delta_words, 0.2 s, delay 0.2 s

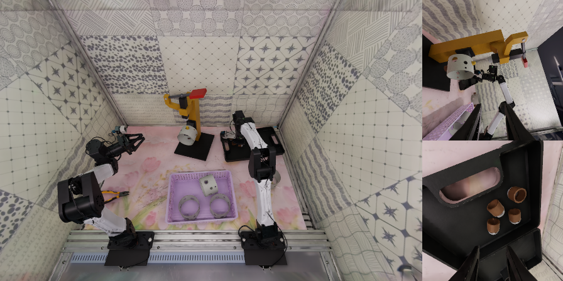R 184 803 651, 10 94 31, 19 -33 92, 36. L -345 615 517, 82 -7 56, 5 -98 -19, 32. Camera 895, 0 78 63, 100 -1 0

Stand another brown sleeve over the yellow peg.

R right 6 down 13 away 5 tipnear 3 ccw 2 close 1 L right 0 tipaway 0 close 1
